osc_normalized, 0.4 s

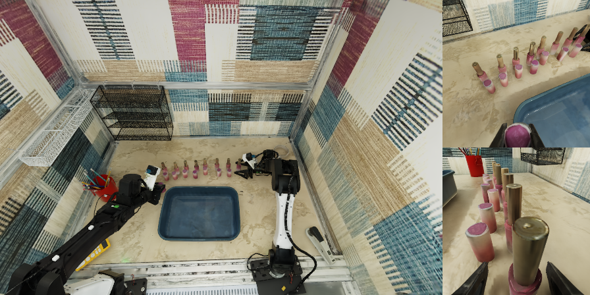R 495 -242 23, 29 94 -19, 95 -30 -1, 65. L 342 140 168, 68 -44 -58, -54 -84 1, 24. Camera -116 -48 911, 65 -10 -75, -14 -99 2

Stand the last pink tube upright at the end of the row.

[0.003, -0.006, 0.004, -0.002, 0.003, 0.004, -0.42, -0.002, 0.001, -0.001, 0.000, 0.000, 0.000, 1.00]
